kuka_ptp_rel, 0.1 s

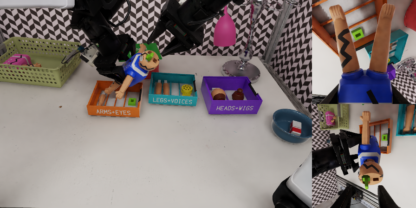R joints 28 90 92 -57 -25 45, 314 -54 255, 25 61 -75, -7 -77 -64, 40. L joints -32 112 100 -55 16 -100, 371 23 146, 17 -43 -89, 88 -34 34, 60. Camera -157 -24 480, 76 -5 -65, -4 -100 3

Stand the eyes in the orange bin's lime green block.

R: PTP_REL {A1 0.04, A2 0.27, A3 -0.11, A4 0.20, A5 -0.23, A6 0.13}
R: GRIP(40.7)
L: GRIP(18.7)
